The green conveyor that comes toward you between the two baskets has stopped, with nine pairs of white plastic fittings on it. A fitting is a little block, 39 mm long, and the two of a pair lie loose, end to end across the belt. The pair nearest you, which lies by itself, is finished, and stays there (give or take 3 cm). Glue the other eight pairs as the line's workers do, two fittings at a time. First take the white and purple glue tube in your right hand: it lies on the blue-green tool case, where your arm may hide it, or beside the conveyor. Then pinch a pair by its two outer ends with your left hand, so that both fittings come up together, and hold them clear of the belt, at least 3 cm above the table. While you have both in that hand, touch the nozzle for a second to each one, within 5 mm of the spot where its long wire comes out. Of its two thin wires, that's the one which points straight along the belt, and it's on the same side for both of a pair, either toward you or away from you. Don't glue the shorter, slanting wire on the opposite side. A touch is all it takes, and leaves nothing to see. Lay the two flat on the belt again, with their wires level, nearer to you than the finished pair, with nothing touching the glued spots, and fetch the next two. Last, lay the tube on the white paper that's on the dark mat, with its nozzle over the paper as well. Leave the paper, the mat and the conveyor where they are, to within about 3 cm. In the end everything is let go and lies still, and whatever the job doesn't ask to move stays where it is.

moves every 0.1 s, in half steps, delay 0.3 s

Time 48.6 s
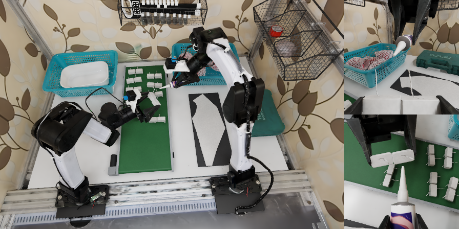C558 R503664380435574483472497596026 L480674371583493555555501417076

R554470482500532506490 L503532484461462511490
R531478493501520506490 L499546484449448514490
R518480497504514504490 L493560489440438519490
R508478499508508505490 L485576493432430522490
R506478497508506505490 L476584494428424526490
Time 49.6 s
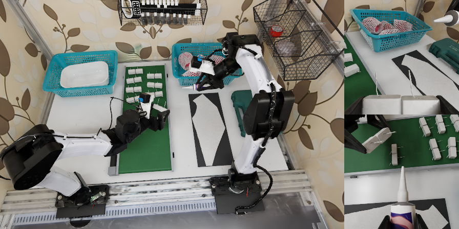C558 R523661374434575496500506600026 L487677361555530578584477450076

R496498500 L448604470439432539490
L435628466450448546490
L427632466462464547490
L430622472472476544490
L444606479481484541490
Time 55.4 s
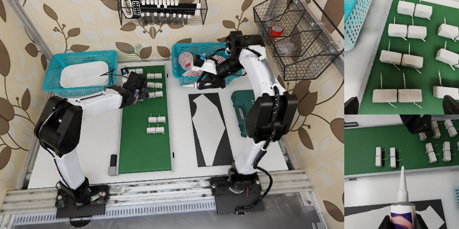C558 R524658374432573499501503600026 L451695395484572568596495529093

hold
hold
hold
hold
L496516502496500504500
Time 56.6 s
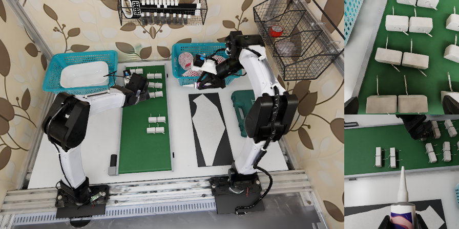C558 R524658374432573499501503600026 L450703397482575564596499528093

L498522496494500503500
L497524494494500503500
L497522494494500503500
L497520492494500503500
L497514494
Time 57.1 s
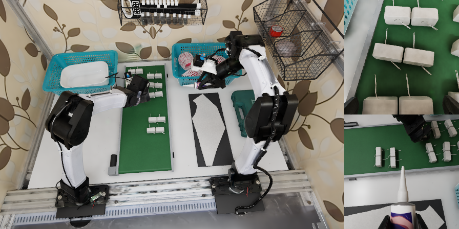C558 R524658374432573499501503600026 L450706397481576562596501528093

L497510494
L497506494
L499504494
L499504494
L497504494
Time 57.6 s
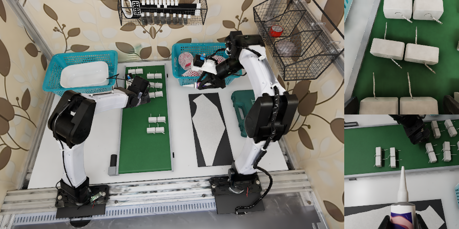C558 R524658374432573499501503600026 L450708397481577561596502528093

L497504494
L498504496
L498504496
L498502498
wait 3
L500500500500500500467
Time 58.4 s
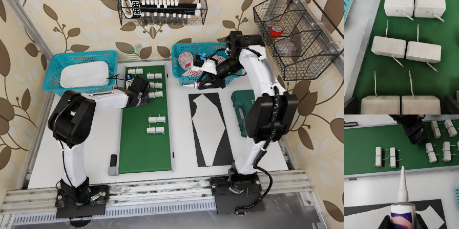C558 R524658374432573499501503600026 L450708396480578560596503528093

L500500500500500500467
L500500500500500500482
L500500500500500500485
L500500500500500500485
L500500500502500500485
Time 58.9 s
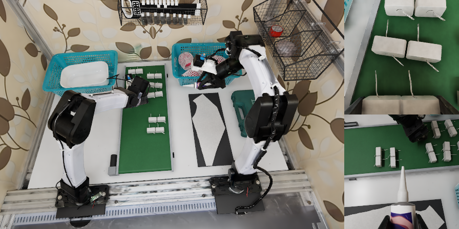C558 R524658374432573499501503600026 L449708396480578560596503528076

L502478502506500497490
L502458504510500495490
L503422506519500490490
L505388508525500486490
L516362503538510481490
L523358494544522478490
L538394475548540480490
L553424464552554482490
L567440461555564485490
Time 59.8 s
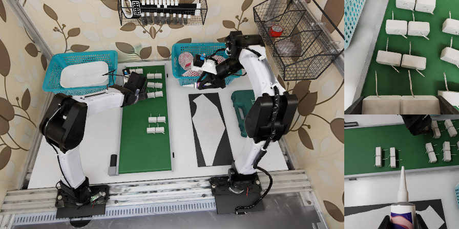C558 R524658374432573499501503600026 L450696397485572568596495526076

L579434464560570483490
L587414469566574479490
L589400469570576476490
L587394463574576474490
L586394457574576474490
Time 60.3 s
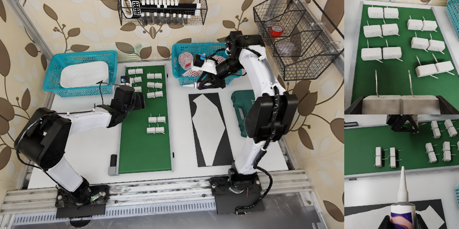C558 R524658374432573499501503600026 L455693387513558581599486494076

L578396452574576474490
L575404448572576474490
R483502493500494500490 L569418442566572477490
R467504485500490500490 L565424437564568479490
R436506469502478500490 L553424440558558481490
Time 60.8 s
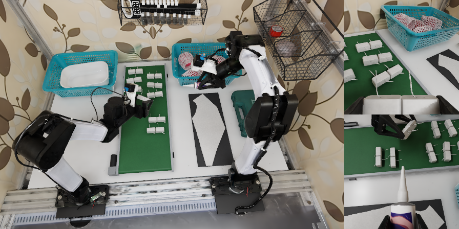C558 R524658374432573499501503600026 L470685380558524578582484444076

R407510454504470500490 L541432447549548484490
R395518457512468503490 L526442458537532487490
R398526467518470505490 L515450469527520490490
R419532489518478505490 L508460479521512494490
R433530505518484505490 L503470484514508495490
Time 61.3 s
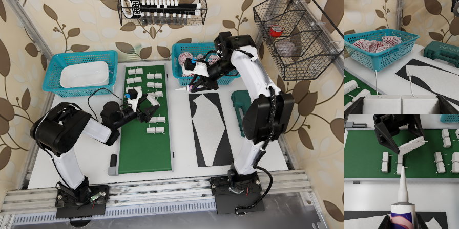C558 R514659369432573491489502599026 L478680374580503560561493421076

R456532518510492503490 L503474486512506495490
R472544522500496500490 L501476488510504495490
R483540517 L501480490508504497490
R487524509 L499488492506502499490
R492508503 L499494494
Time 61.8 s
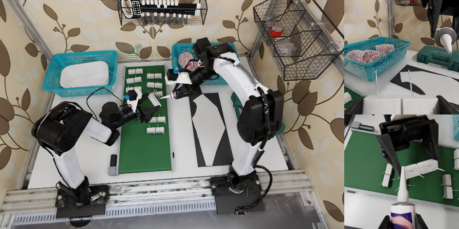C558 R501665367432572486476496597026 L480676372583497556556498417076

R492502499 L498496496
R492502499
R492502499 L498496500
R492504497 L498496500
R494504498 L500496500
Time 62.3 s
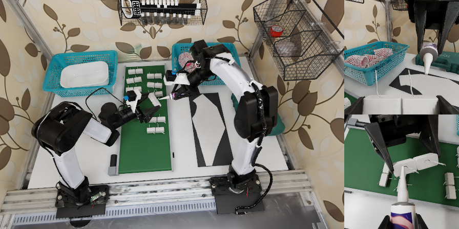C558 R500668369433573485476498597026 L480675371584495554554500416076

R498504496 L500496500
hold
hold
hold
hold
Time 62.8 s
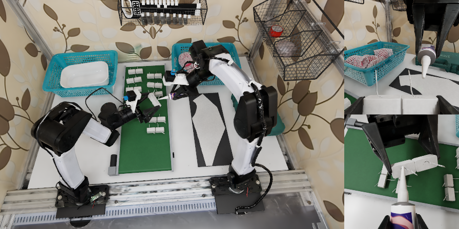C558 R499669369433573485475497597026 L480674370584494554554500416076

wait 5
R498502502
R494506505498500500490
R491514507496500498490
R491520507
R491522509494500498490
R493526511494500498490
R495530512492500497490
R495524510494500498490
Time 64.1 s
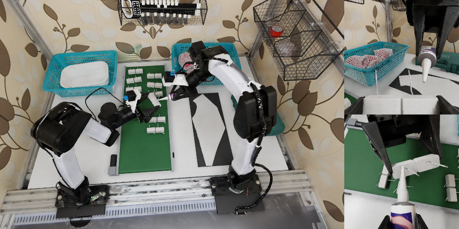C558 R498670369433573484475498597026 L480674370584495554554500416076

R495522510494500498490
R495522510494500498490
R495520510
R497516508
R497510508
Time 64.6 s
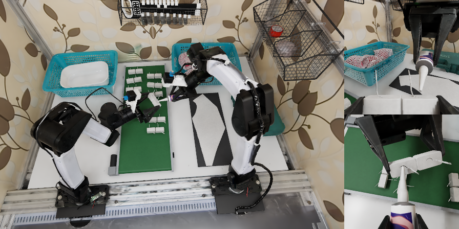C558 R498673369434573482475501597026 L480674370584495554554500416076

R497508508
R497508508
R497508508
R497506508
R498504506
L500496500
L500496500
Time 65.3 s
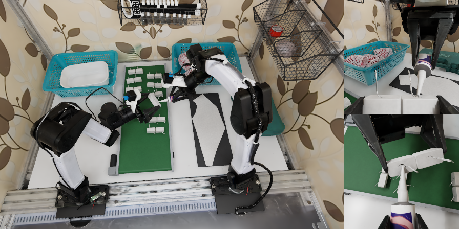C558 R498675370434573481475503597026 L480675370584495554554499416076

L500496500
L500496500
L500496500
L500496500
L500496500
L498496502
L498496502
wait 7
R502484496504500502490
R502468494510500503490
R505442488517500507490
R507414483525500510490
R503406492527500512490
R498414504527498510490 L502510500
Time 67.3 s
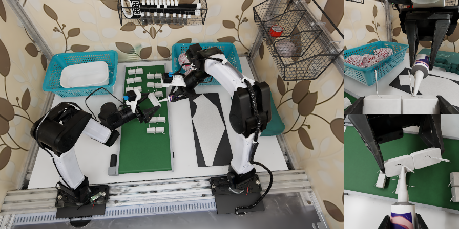C558 R497674370434573481475502597026 L480674370584494554555500416076

R488444521519498508490 L502512500494500501490
R481470531514498505490 L502512500494500501490
R481506531504498500490 L502512500494500503490
R482534529496498498490 L502512500494500503490
R486542523492498495490 L502510500
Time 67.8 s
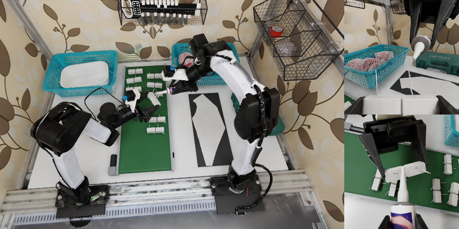C558 R497662372430571491476489596026 L480673370584492554555501416076

R488534519494498498490
R491512513
R494496505 L502496498
R496488504506498502490 L500494500
R496486502506498502490 L500494500
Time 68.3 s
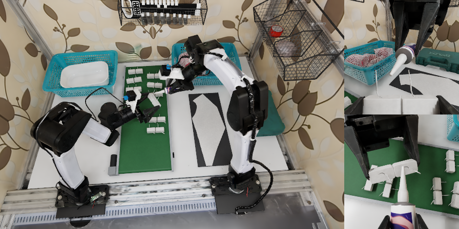C558 R494670377432572486475496597026 L480675371584496555555499416076

R496488502506498502490 L500494500
R496490500 L500494500
R496490500 L500494500
R496490500 L500496500
R498490502
R500490502
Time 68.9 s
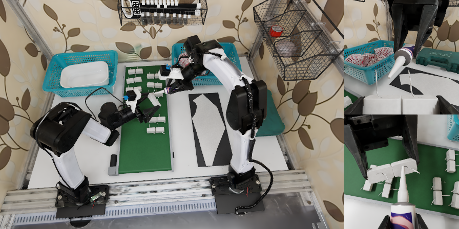C558 R494670377432572486475495597026 L480675371583496555555499416076

R500492502
R500494502
R500494502
R500494500
R500494500
R500494500
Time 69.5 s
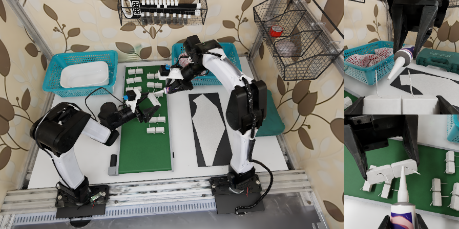C558 R494669377432572486474494596026 L480675371583495555555500417076

R502496498
R502496498
hold
hold
hold
R500504500
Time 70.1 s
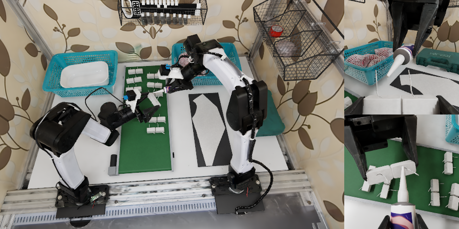C558 R494668377432572487474493596026 L480675371583495555555500417076

R500504500
R500504500
hold
R496506502
R494508505
R489512507
R487518511496498498490
R487524511494498498490
R489532509492498495490
R494538503488500495490
R494538503488500495490
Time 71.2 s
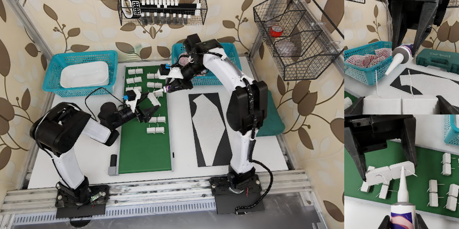C558 R493668378431572488474491596026 L480674371583495555555500417076

R494538503488500495490
R494538503488500495490
R494538501490500495490
R496532502490500495490
R496526502492500497490
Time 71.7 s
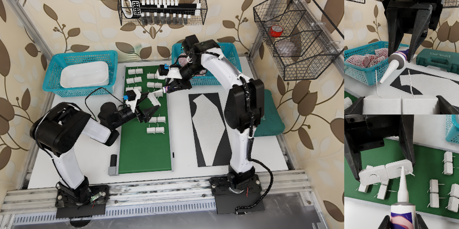C558 R492671379432572486474494596026 L480674371583495555555500417076

R496526500492500497490
R496526500492500495490
R496526500492500495490
R496526500492500497490
R496522500494500498490
R498514500
R498506500
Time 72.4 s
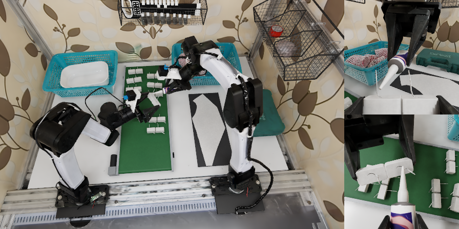C558 R492673379433572485474496596026 L480674371583495555555500417076

R498504500
R500504498
R500504498
R500504498
R500504498
R500504498
R500504498
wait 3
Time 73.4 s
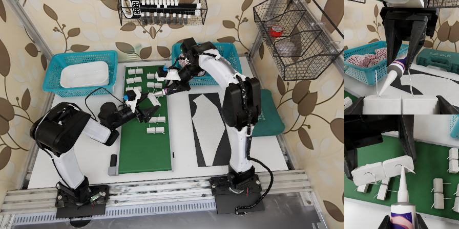C558 R492675379433572484474497596026 L480675371583495555555499417076

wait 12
R502484496502500500490
R505468492508500503490
R507436487515500507490
R509406483523500510490
R543394490525500510490
R576396504527502512490 L500506500
R614422505511516507490 L500512500
R642442508500532502490 L500512500
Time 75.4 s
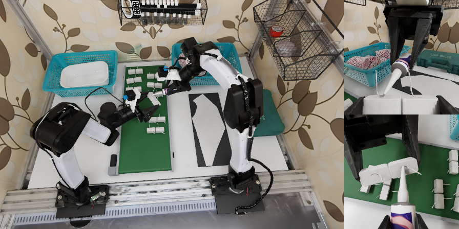C558 R492669377432572485473494596026 L480673371583493555555501417076

R633452491490538499490 L494516496490494503490
R614460475486538499490 L489518493484488505490
R582464477488530499490 L477524484471474508490
R564468481490526499490 L468522477463462509490
R539472489496516500490 L456524474455450510490
